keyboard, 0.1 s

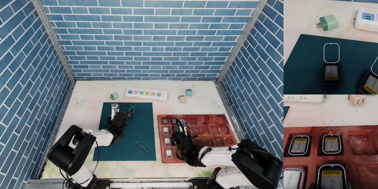R 224 826 406, -1 50 87, 100 0 1, 36. L -140 807 496, -16 50 85, 98 0 19, 55. Camera 881, 1 77 64, 100 -2 0

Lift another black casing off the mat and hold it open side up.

R> a1 f2 w1 x7 L> f7 w5
